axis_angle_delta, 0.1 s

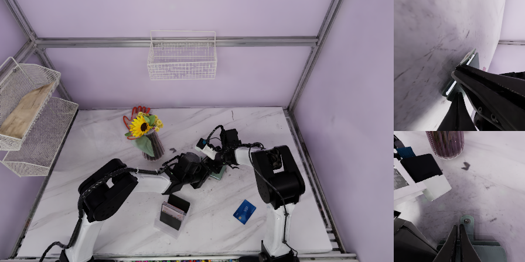R 397 -102 29, 25 65 -71, 90 -43 -8, 3. L 354 -121 28, 46 -63 -63, 40 -48 78, 0. Camera -115 -65 882, 63 -1 -78, -2 -100 0

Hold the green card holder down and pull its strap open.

right position: 0.2 -2.6 1.1; rotation: -0.32 -0.85 -0.43 4.0; gripper: 1.8
left position: -0.5 0.5 -1.0; rotation: 0.78 0.62 0.02 2.5; gripper: 0.0
